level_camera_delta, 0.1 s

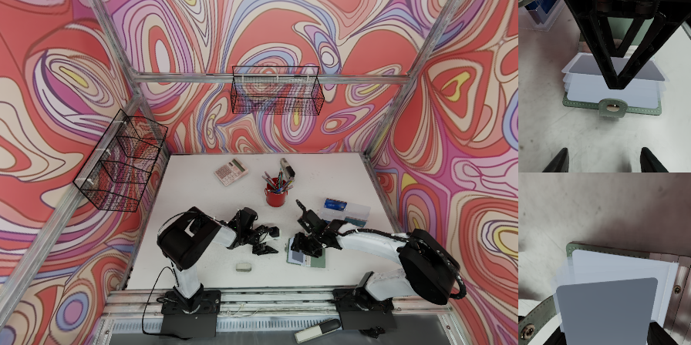R 164 857 299, -34 94 7, 92 35 -17, 55. L 72 859 320, 85 53 -7, -6 -2 -100, 50. Camera 888, 0 77 63, 100 -1 0

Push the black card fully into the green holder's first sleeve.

R502494498502498516497 L514503496499497494501
